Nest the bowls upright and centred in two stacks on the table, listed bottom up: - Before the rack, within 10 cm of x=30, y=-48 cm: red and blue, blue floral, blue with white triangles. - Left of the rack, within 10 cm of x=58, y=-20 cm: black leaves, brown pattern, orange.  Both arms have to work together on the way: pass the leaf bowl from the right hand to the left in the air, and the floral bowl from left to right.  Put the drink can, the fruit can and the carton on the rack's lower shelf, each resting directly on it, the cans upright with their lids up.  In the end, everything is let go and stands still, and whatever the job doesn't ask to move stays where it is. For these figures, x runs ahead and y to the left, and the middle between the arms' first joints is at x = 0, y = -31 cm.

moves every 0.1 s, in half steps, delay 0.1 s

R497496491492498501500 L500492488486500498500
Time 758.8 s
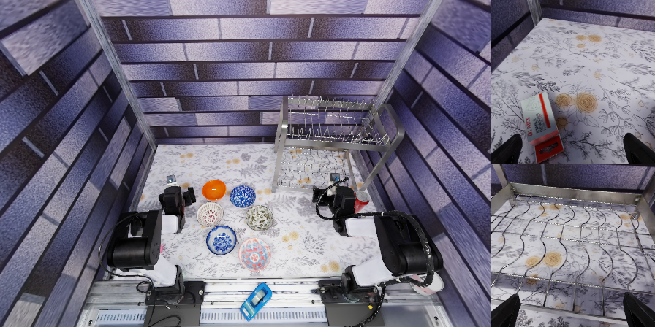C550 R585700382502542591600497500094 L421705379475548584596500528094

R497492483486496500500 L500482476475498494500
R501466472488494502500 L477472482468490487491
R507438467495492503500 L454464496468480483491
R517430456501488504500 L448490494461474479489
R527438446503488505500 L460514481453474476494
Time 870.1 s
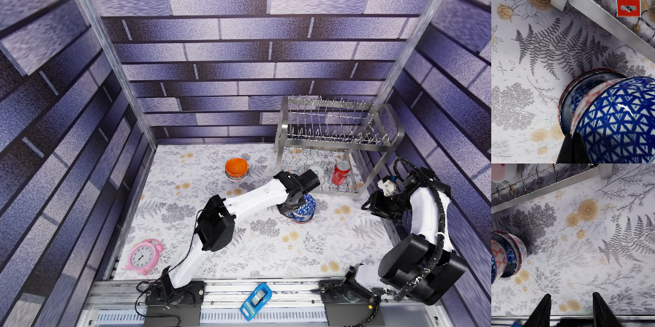C550 R609680342477593529589532467038 L542696353516595526592476532004

L506508503503500492497
L500504500
L498502500
L498498500
L500496500
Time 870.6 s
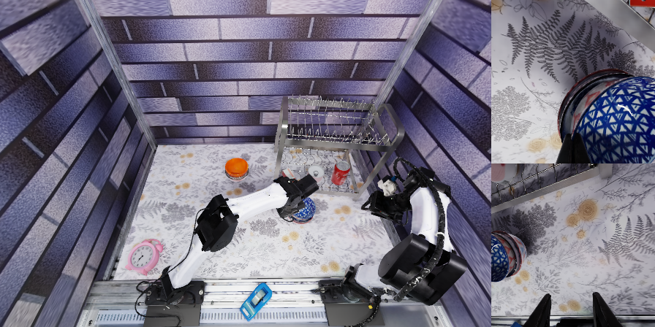C550 R609680342477593529589532467038 L543701353516595526592476532004

L500496500503500496497
L500498500
L500496500
L498496500
L498492500
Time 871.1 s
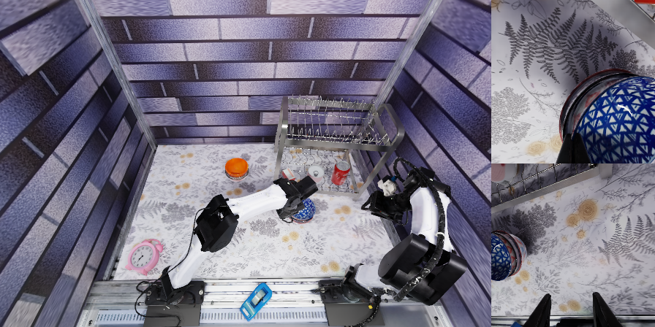C550 R609680342477593529589532467038 L543702352517595527592475531004

L498492500
L498490500
L498492500
L498490500
L500492500
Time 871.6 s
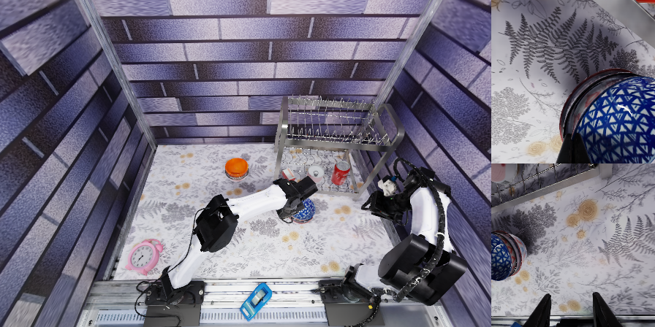C550 R609680342477593529589532467038 L543702352517595527592475531004

L500492502
L500494500
hold
hold
hold
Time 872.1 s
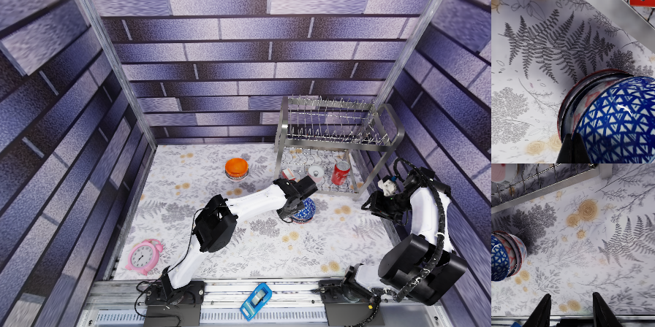C550 R609680342477593529589532467038 L543701353518594528591473531004

hold
L498500500498500500535
L498500500498500500535
L498500498498500502524
L496510497
L494518497495500505500
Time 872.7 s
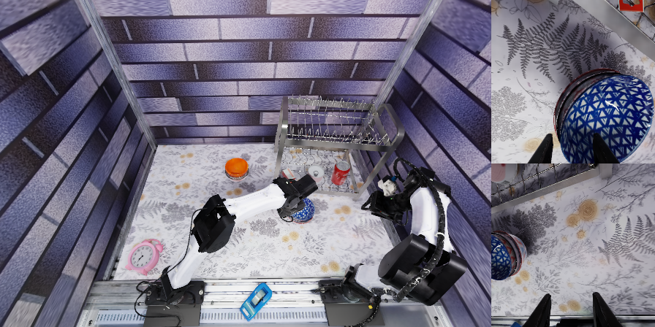C550 R609680342477593529589532467038 L543699353520594529591471531037

L494518497497500506500
L486500488495500507500
L477482478494500509500
L476456476495500507500
L480432472
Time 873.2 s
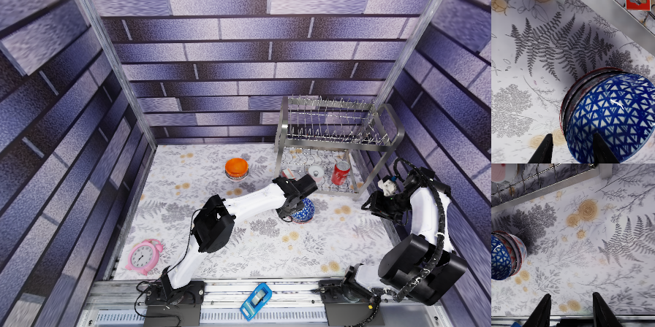C550 R609680342477593529589532467038 L541698351516595526591475532037

L484410471500500498500
L486400471503500494500
L486428475
L488460484
L489490490
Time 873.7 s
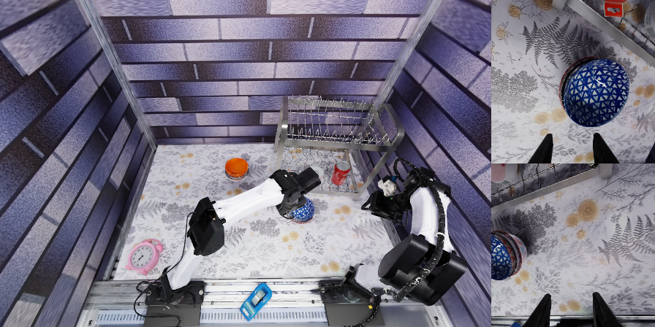C550 R609680342477593529589532467038 L540683348520594528591471531037

L491502494
L495502495
L496500497
hold
hold
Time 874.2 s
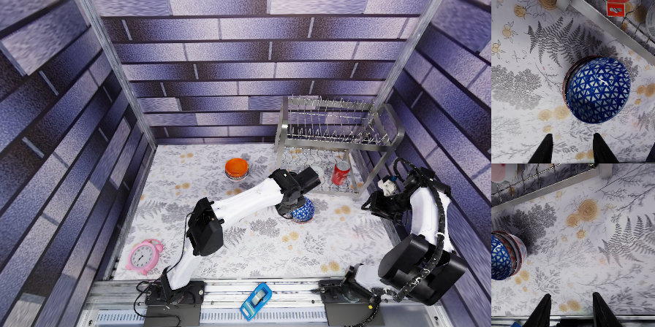C550 R609680342477593529589532467038 L539683348519594527591473532037

hold
hold
hold
hold
hold
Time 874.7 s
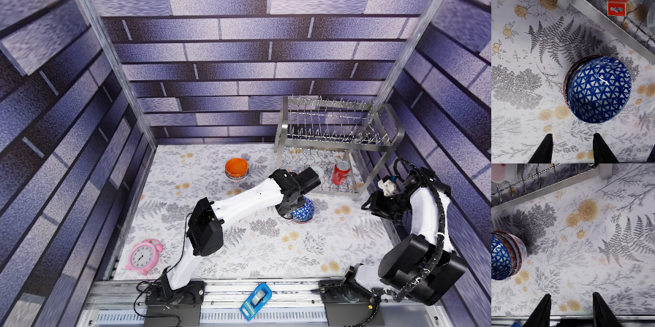C550 R609680342477593529589532467038 L539683347518594527591473532037

hold
hold
hold
hold
hold
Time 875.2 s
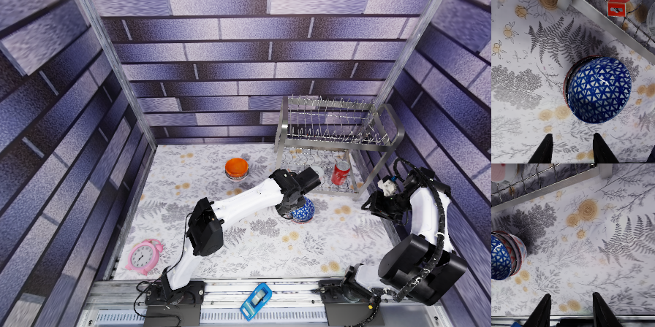C550 R609680342477593529589532467038 L539683347518594527591473532037

hold
hold
hold
hold
